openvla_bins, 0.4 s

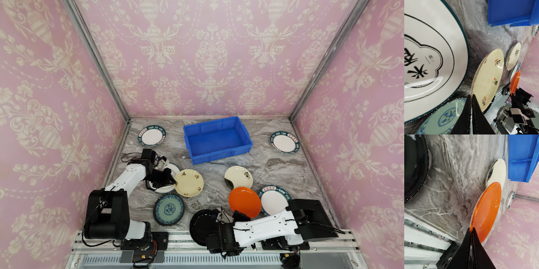R 166 358 758, 28 -3 96, 31 -94 -12, 4. L -142 237 864, 60 42 67, 79 -45 -42, 4. Camera 893, 0 -63 -78

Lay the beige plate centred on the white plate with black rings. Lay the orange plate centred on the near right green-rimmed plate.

159 109 137 129 152 155 0 83 120 133 128 118 99 0
